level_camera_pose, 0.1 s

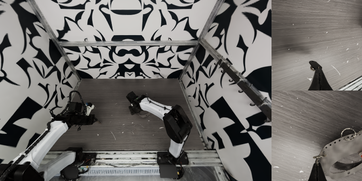R 1 732 372, -11 96 25, 92 1 39, 2. L -289 700 280, 39 86 33, 92 -38 -10, 2. Camera 802, 1 78 63, 100 -1 0
R500683343489596525592501539002 L428675320539586533592462490002

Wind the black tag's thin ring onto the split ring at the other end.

R492681340458588521574521564000 L428675320539586533592462490000
